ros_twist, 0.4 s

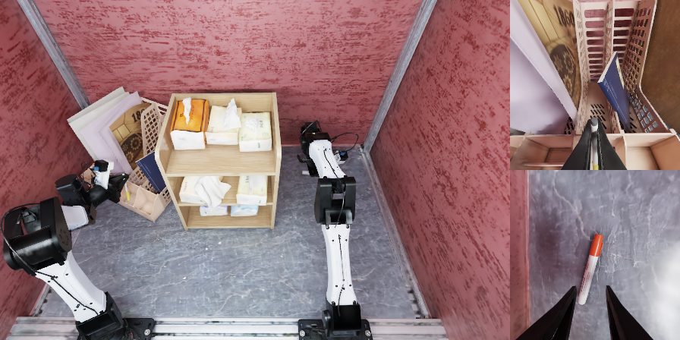R 563 -334 58, 27 -32 -91, -96 -13 -24, 44. L 464 384 135, 87 -43 -25, -45 -89 -2, 8. Camera -139 -87 905, 64 1 -77, 1 -100 0

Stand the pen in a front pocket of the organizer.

right_twist: {linear: {x: 0.000, y: 0.000, z: 0.000}, angular: {x: 0.00, y: 0.00, z: 0.00}}
right_gripper: {position: 0.045}
left_twist: {linear: {x: 0.000, y: 0.000, z: -0.003}, angular: {x: -0.01, y: 0.01, z: 0.00}}
left_gripper: {position: 0.003}
